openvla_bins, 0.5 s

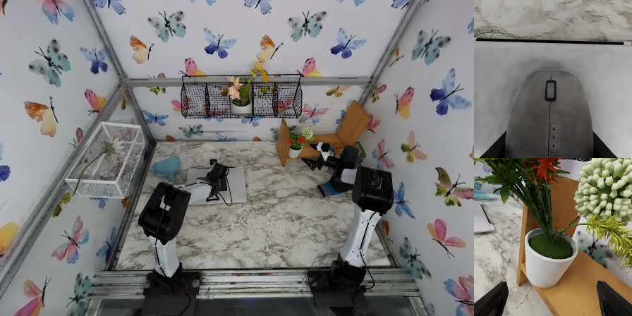R 358 -27 1001, -79 -40 46, 57 -76 33, 88. L -104 123 990, -4 3 100, 100 -5 4, 62. Camera 884, 0 -64 -77

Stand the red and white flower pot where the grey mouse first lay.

105 119 140 123 119 125 242 127 133 134 128 128 128 141
